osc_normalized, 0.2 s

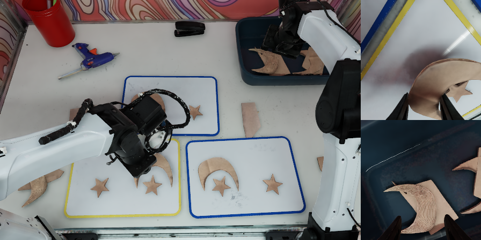R 549 -299 75, 39 -12 -91, -38 -93 -4, 57. L 198 106 42, 2 -5 -100, -74 -67 2, 41. Camera -11 -3 718, 45 0 -89, -1 -100 -1

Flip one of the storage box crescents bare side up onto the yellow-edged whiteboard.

[0.000, 0.003, 0.002, -0.001, -0.006, 0.000, -0.18, -0.002, 0.003, -0.002, -0.001, -0.004, 0.000, 0.39]
